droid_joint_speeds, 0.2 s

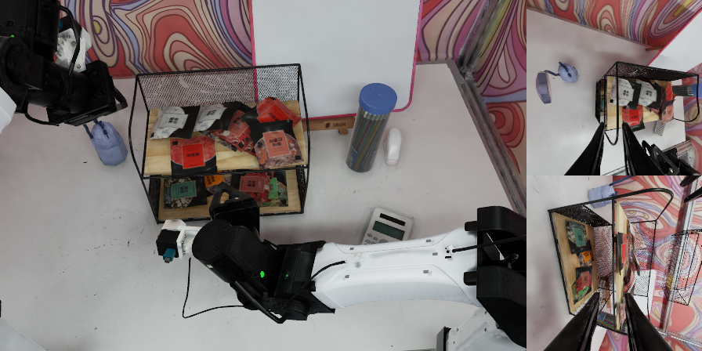R joints 71 93 53 9 52 -59, 261 39 178, 92 23 -31, 32 -3 95, 33. L joints -9 91 102 -66 13 -19, 383 204 281, 50 -31 -81, 1 -93 36, 21. Camera -120 -1 790, 57 -3 -82, -6 -100 -1

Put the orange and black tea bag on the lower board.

[-0.05, 0.50, 0.16, 0.44, -0.07, -0.38, 0.66, 0.00, -0.03, -0.03, 0.05, -0.03, 0.07, 0.78]
